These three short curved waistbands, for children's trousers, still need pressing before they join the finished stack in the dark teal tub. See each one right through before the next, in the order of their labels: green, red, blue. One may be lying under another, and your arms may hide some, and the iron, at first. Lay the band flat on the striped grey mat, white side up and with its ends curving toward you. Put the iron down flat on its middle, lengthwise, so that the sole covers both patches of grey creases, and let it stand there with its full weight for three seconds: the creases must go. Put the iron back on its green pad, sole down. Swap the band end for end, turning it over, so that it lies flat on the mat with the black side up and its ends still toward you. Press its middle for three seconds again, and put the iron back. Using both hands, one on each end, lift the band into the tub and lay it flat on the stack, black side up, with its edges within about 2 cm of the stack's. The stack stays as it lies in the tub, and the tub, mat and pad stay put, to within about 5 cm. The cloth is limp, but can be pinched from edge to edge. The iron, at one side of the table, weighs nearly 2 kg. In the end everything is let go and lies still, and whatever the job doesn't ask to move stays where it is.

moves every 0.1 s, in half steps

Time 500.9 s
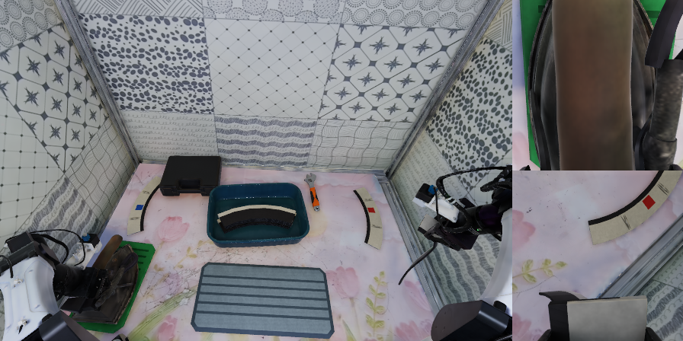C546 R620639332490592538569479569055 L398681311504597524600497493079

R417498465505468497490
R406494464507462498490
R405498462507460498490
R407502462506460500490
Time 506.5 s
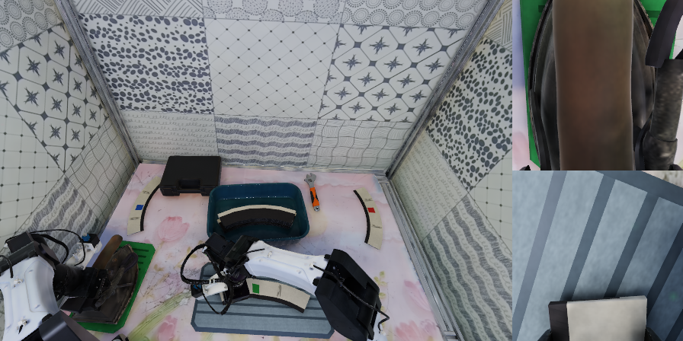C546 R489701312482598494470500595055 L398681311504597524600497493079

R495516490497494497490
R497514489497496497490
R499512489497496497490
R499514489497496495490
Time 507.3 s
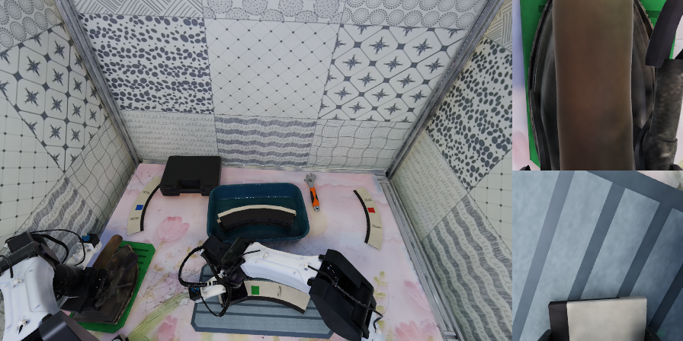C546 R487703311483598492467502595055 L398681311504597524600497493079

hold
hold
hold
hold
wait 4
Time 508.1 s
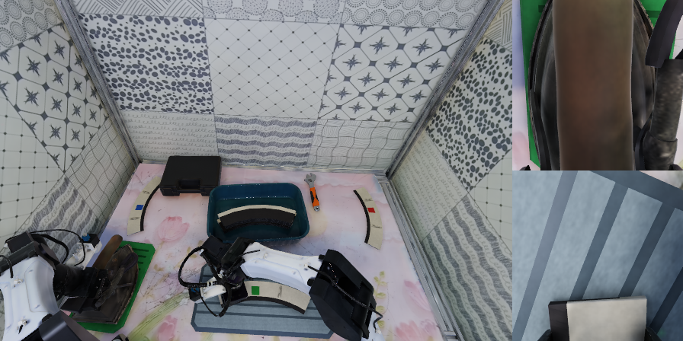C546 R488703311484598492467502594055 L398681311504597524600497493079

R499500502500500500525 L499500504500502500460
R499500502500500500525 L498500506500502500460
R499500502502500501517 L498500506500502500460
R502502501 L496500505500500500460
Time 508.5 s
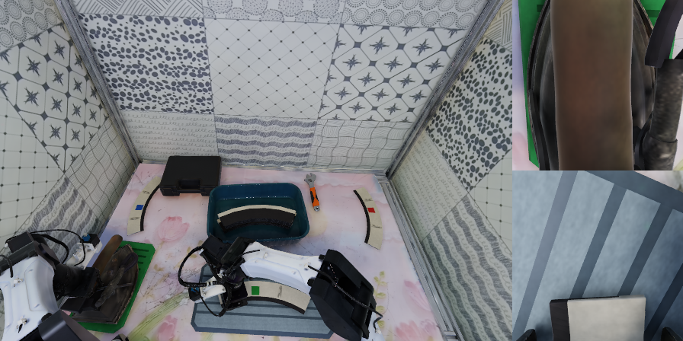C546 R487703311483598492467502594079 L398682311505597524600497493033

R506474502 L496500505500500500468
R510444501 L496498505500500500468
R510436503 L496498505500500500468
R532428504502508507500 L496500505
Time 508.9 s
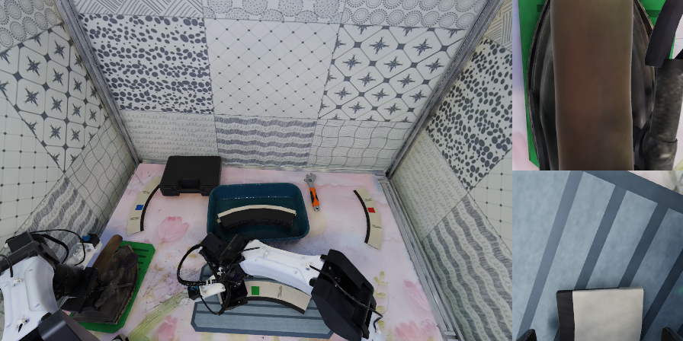C546 R488699311484598491467503594079 L398682311505597524600497493033

R558428501503514511500 L496500505
R584436499502522515500 L497500503
R589448503502528520500 L499500504
R586464506502532521500 L499500504
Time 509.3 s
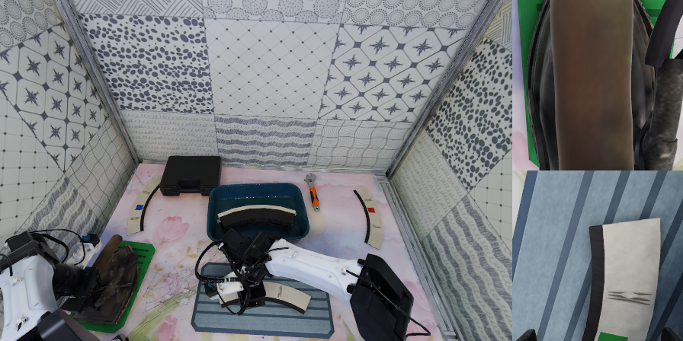C546 R501692309481598493474502597079 L398682311505597523600496493033

R580470506503532524500 L497500503
R573470506504532526500 L497500503
R573468506504532526500 L497500503
R573468508504532526500 L497500503
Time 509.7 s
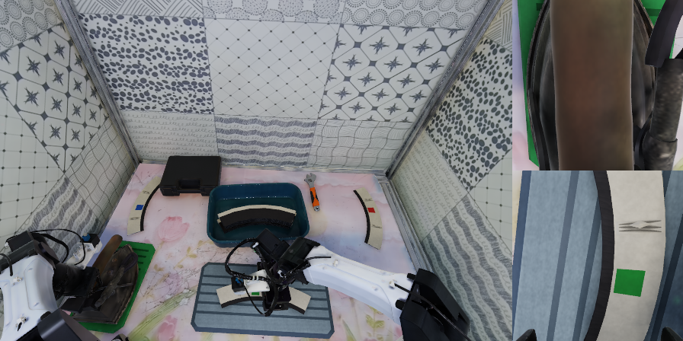C546 R516689308472596497489500599079 L398682311505597523600496493033

R573470506504530526500 L497500503
R574474504503530524500 L499500504
R577476501503530524500 L499500504
R575476501503530524500 L499500504
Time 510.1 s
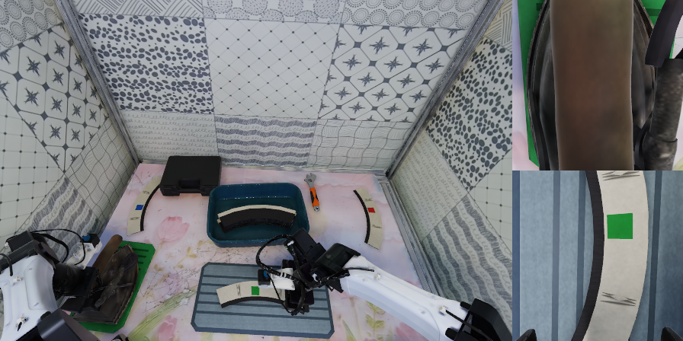C546 R530686308463593503504498600079 L398682311505597523600496493033

R578478497503528524500 L497500503
R578478497501526523500 L495476511507502504490
R580480493502524521500 L491454516512502508490
R577484488500522521500 L488426526518502510490
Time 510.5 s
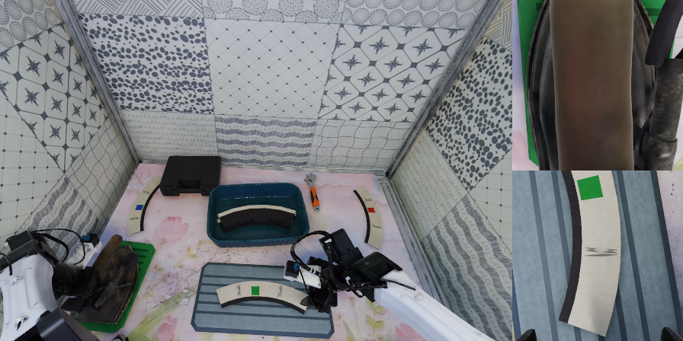C546 R542682309456589511520497598079 L398682311505597523600496493033

R574486483500518519500 L484398533523502513490
R552492483499510516500 L483392534527502515490
R548492481500508515500 L485398533528502517490
R546494481498508514500 L489412534531502516490
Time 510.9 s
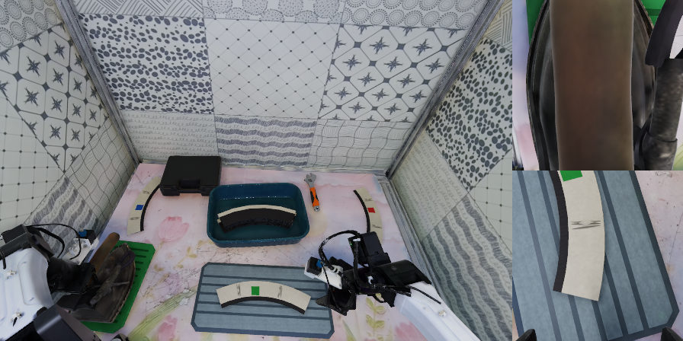C546 R554680309451585518532499595079 L397678311505598520600496493033

R548494481500510515500 L492422533531502514490
R529496482500504513500 L492424531529502513490
R519498481498502512500 L492424531531502514490
R518498483499502510500 L492424533531502514490
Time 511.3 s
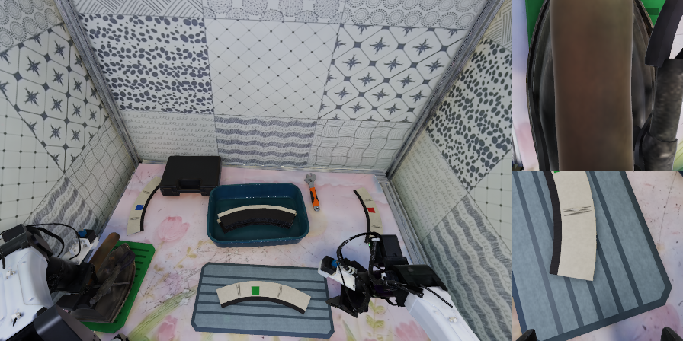C546 R560679308449583520537500593079 L397677311505598520600496493033

R519496485499504510500 L489426534531502514490
R519496487501504509500 L492434533529502513490
R514496488501502509500 L497450529526502510490
R512494489503502509500 L502470521519502506490
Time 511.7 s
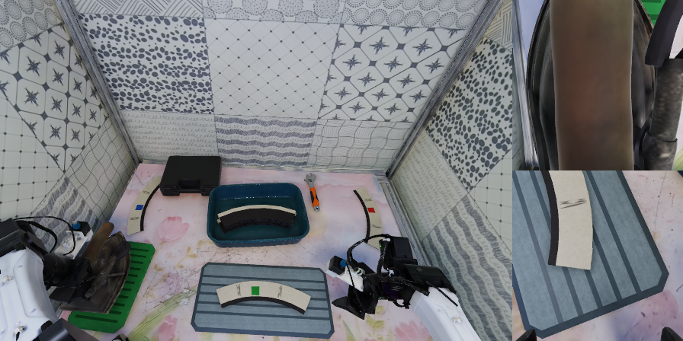C546 R564679308448583521540502592079 L396669313500596528600502492033

R511494491503502509500 L500490515510502501490
R511494491501504509500 L495500511
R507496492502502507500 L491502510
R500496492502500507500 L491502510
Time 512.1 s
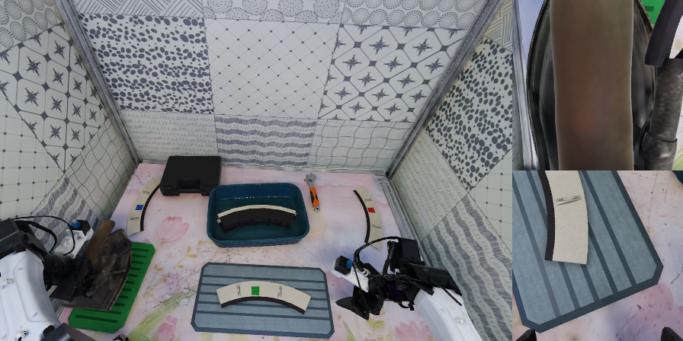C546 R567678308446581523541502591079 L397668314501595532600502492033

R495496494 L491502510
R497496495 L491502510
R497496497 L491502510
R497498497 L491502508
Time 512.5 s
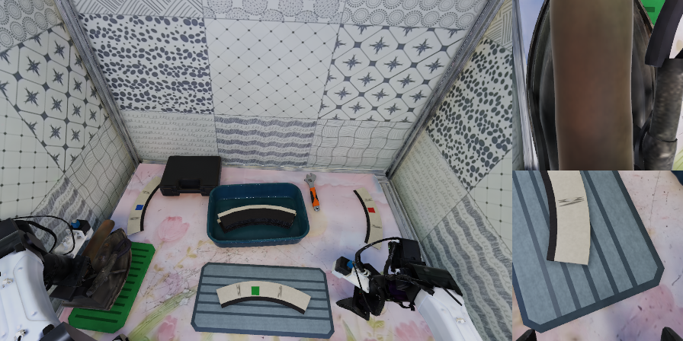C546 R566678307445581523541502591079 L396668314500595532600502492033

R497498497 L492502506
R499500497 L495500503
R499502496
R499504496
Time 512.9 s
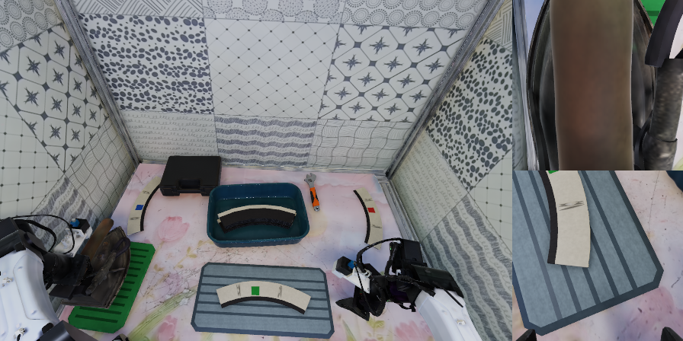C546 R566678307444580524541502591079 L396668315499595533600503492033

hold
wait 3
L519500500496510499490
L537498501494522498490
L559496500492536498490
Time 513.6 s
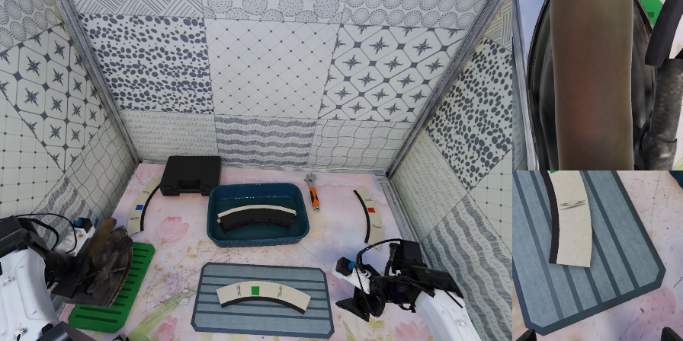C546 R566678307444580523541502591079 L397668316500595533599504489033

L577494495489546496490
L586492487487550496490
L590488480485552495490
L591484478485552495490
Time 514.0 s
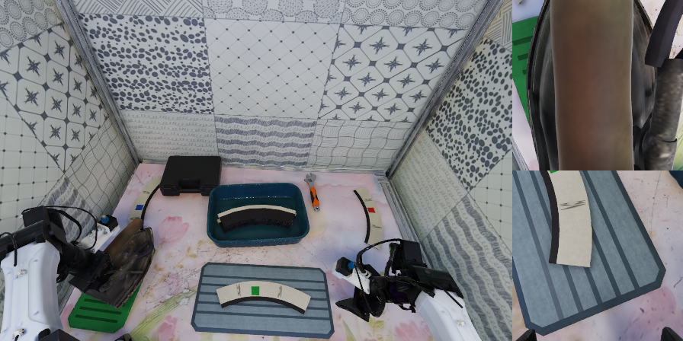C546 R566678307444580523541502591079 L409669319510596527592501461033

L587480475484552497490
L586480473484552497490
L585484468482550497490
L583490461478550495490
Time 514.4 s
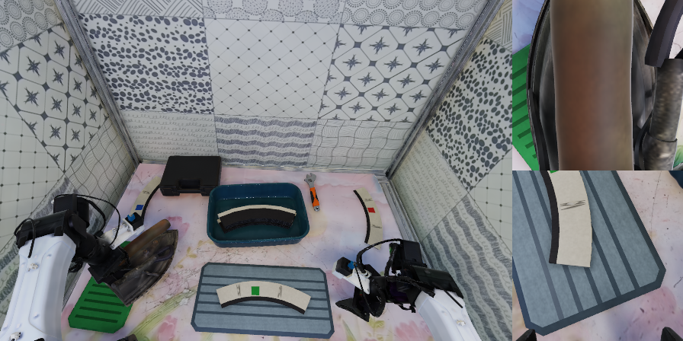C546 R566678307444580523541502591079 L422666321517596522577501436033

L581494456476550497490
L578498453471550497490
L574500452470550497490
L576504452471544499490
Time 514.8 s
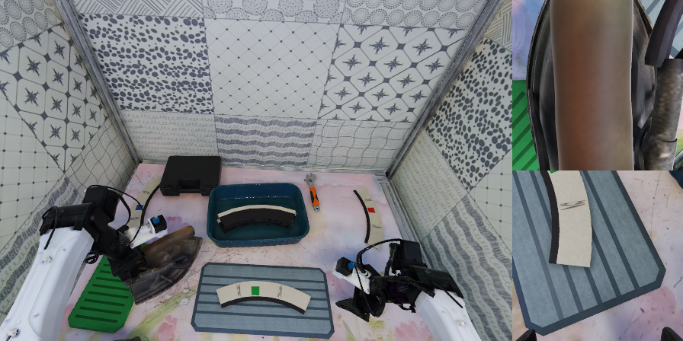C546 R566678307444580523541502591079 L434664322523596514557499418033

L578504451475540500490
L583504449478536504490
L579504449477532505490
L574508452479528506490
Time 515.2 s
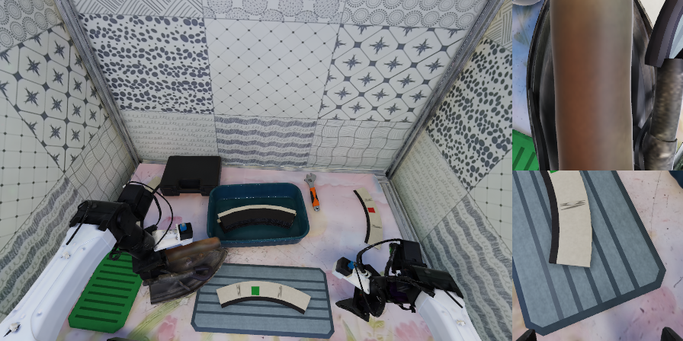C546 R566678307444580523541502591079 L450664320526596507534497406033

L568508456482526509490
L565510460484526512490
L563510465488528513490
L561510471489526513490
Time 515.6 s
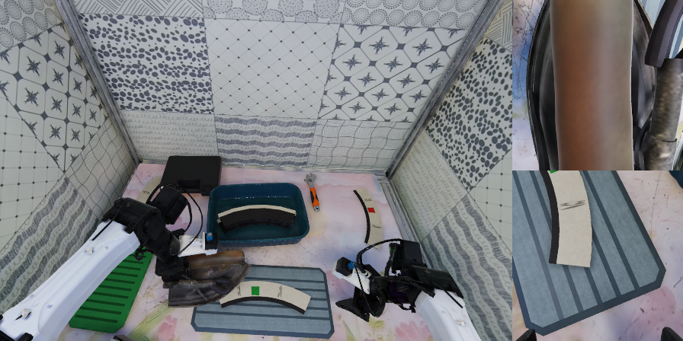C546 R566678307444580523541502591079 L465665317527596500515495401033

L560510477491522514490
L558510481493512515490
L558510483496506513490
L555510484498502512490
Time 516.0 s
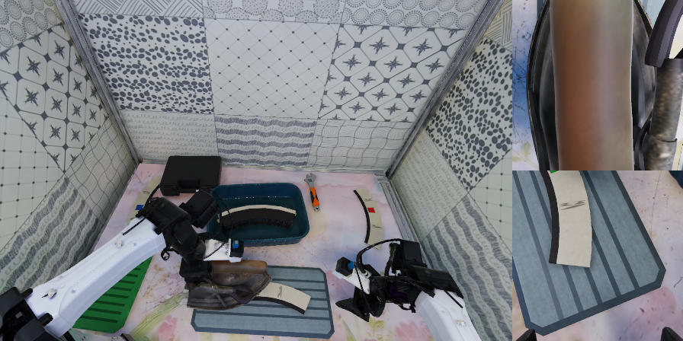C546 R566678307444580523541502591079 L478666315527596496503495400033

L557510486500500513490
L555510490502500513490
L558510495504500514490
L556508501505500512490
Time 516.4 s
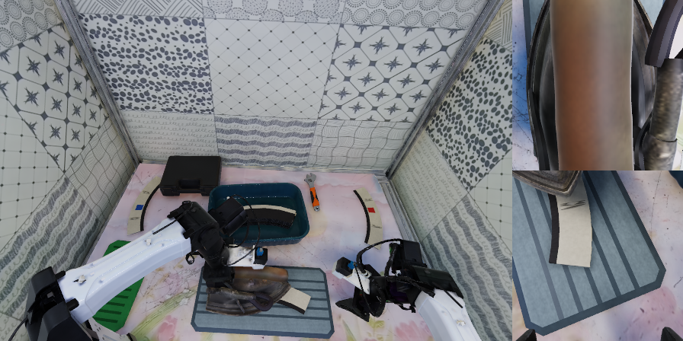C546 R566678307444580523541502591079 L494669313525597494497494400033

L553504504507498511490
L540518506508496509490
L529532507510496509490
L506550506509496511490
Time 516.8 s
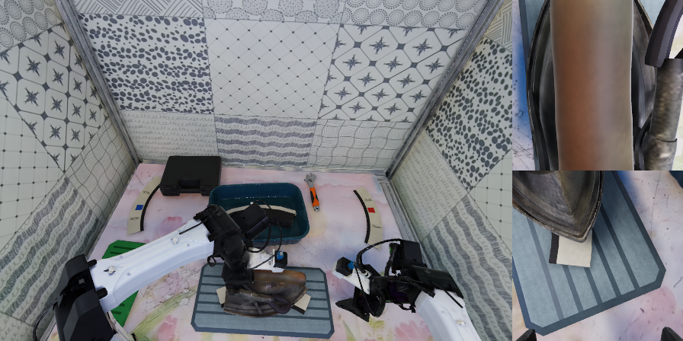C546 R566678307444580523541502591079 L505672313527596494495495400033

L487560507508494513490
L475566505506494514490
L468552502505494516490
L468546502505496516490
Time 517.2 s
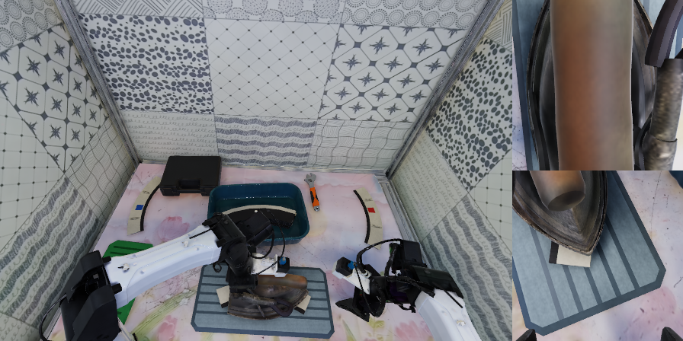C546 R566678307444580523541502591079 L506679313526596494496495400033

L470536503507496513490
L473534506507496511490
L473540506507496511490
L474544504507496511490
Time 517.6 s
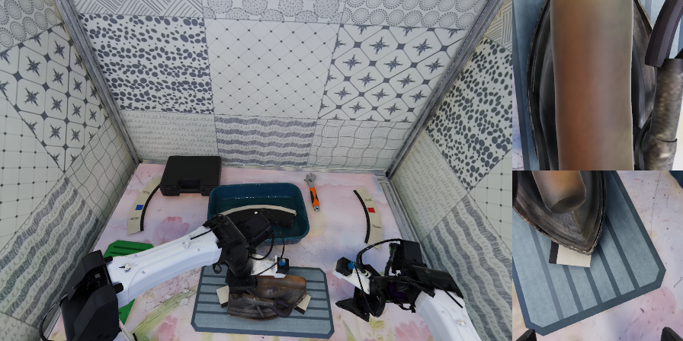C546 R566678307444580523541502591079 L506680313526596494496495400033

L474550502507498511490
L474556504507498513490
L474562504507498513490
L475562505506498514490
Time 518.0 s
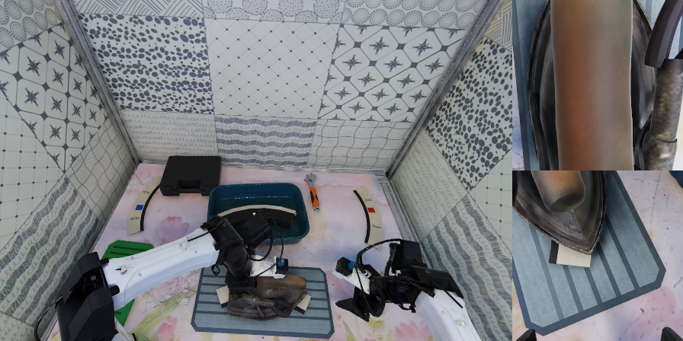C546 R566678307444580523541502591079 L506680313527596495496496400033

L475562505504498514490
L475562505503498516490
L475562505503498516490
L474562504503498516490
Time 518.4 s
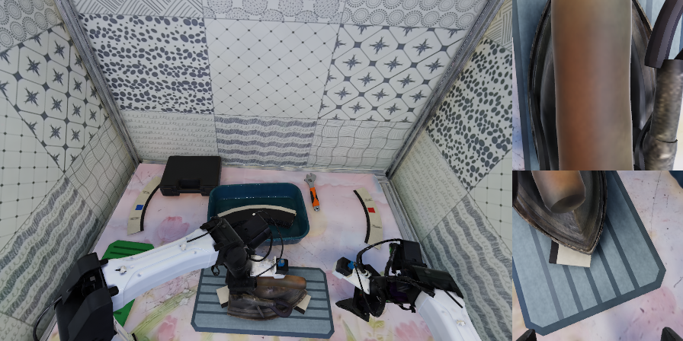C546 R566678307444580523541502591079 L506680313528596496496497400033

L474560504503498516490
L474560504503498516490
L468556502502498521490
L468556502502498521490
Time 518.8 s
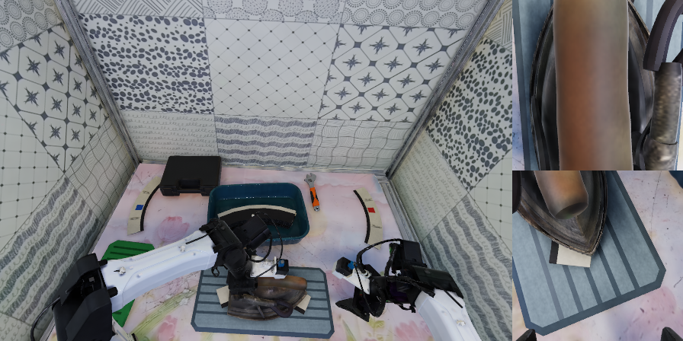C546 R566678307444580523541502591079 L507681313531595497496498400033

L468556502502498521490
L468556502502498521490
L468556502502498521490
L466556502502498521490
L466556502502498521490
L468554502501498523490
L500500500500500500490
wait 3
L500502500500500500540
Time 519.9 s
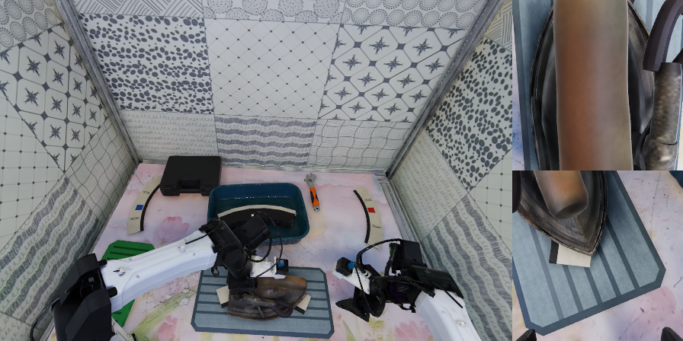C546 R566678307444580523541502591079 L507681313532595497496498400035

L500502500500500500540
L494504498499500504537
L450532478490498526506
L431550466484498537500
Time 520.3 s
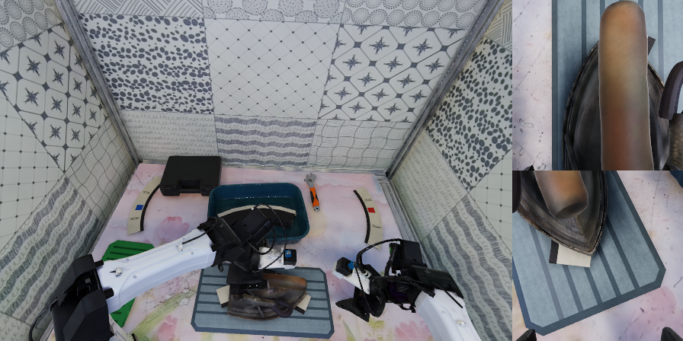C546 R566678307444580523541502591079 L516675317546589503495505400075

L429550465484498537500
L431550466484498537500
L437542468485498533500
L450530472487498527500
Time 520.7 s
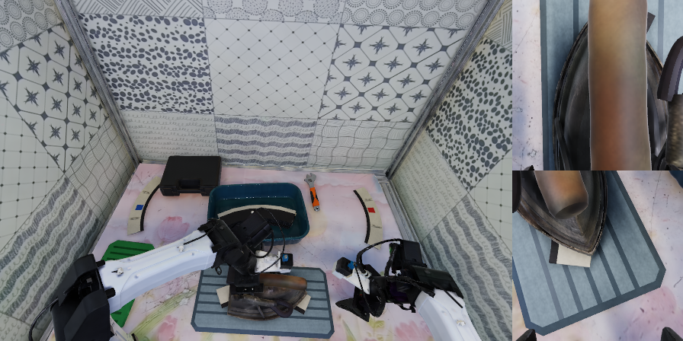C546 R566678307444580523541502591079 L511678316539592501496503400075

L460524475487500521500
L465520478490500526500
L468516482490500531500
L478510489492500525500
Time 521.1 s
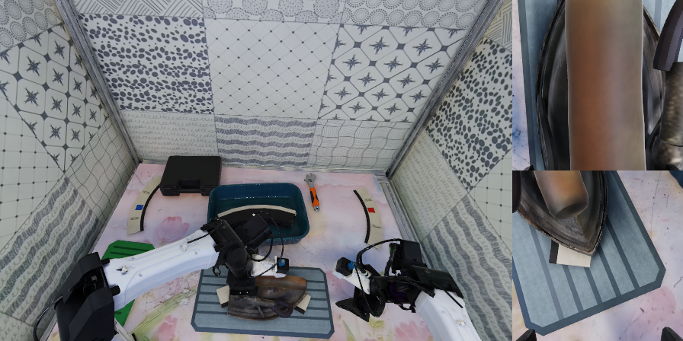C546 R566678307444580523541502591079 L506682314528596498496499400075

L492500493496500513500
L495494494498500506500
L500494494
L502492494
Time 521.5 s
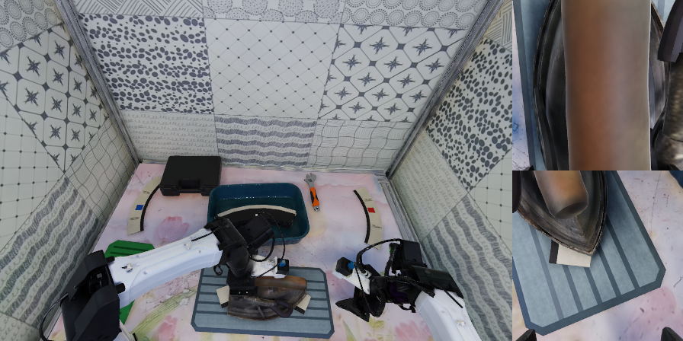C546 R566678307444580523541502591079 L506682314524597498496499400075

L504492495
L503492497
L503496499
hold
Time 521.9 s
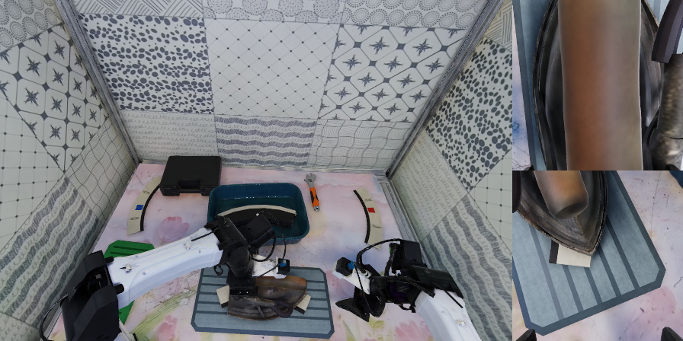C546 R566678307444580523541502591079 L506681314524597498496499400075

hold
hold
hold
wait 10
L500500500500500500460
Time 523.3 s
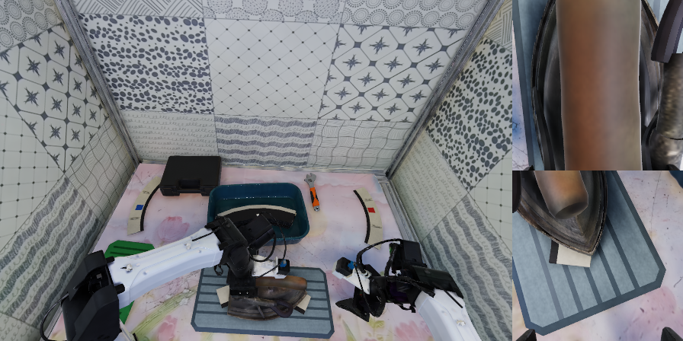C546 R566678307444580523541502591079 L506681314524597498496498400066

L500500500500500500460
L500500500500500500460
L499500502500500500464
L501500503500500500467
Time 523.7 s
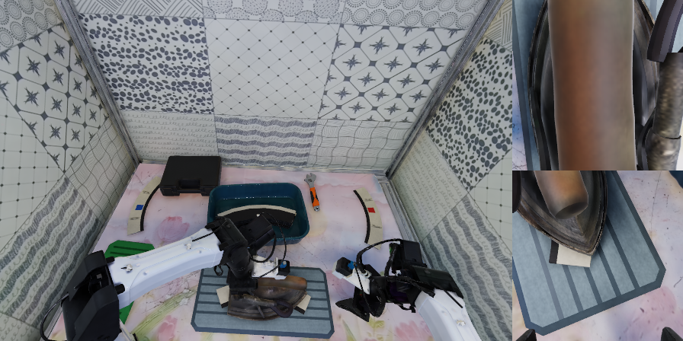C546 R566678307444580523541502591079 L506681313524597497496498400034

L499500502500500500467
L499500502500498500467
L506476506504500495490
L514454509505500489490
L524426512510500482490
L533398515513500473490
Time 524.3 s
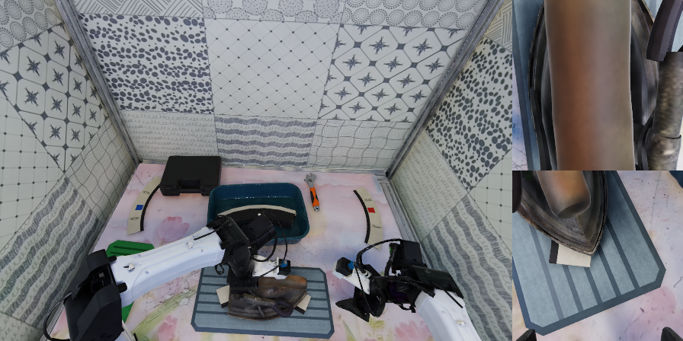C546 R566678307444580523541502591079 L506681313522597496496497400033

L533392515515500471490
L531398514515500471490
L535402515516500467490
L541406517517502466490
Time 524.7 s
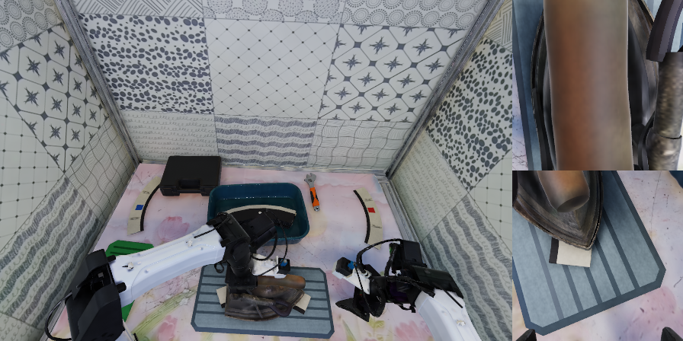C546 R566678307444580523541502591079 L505679313520598495497496400033

L543408518517502466490
L543406518517502466490
L543406518517502466490
L543410518518502464490
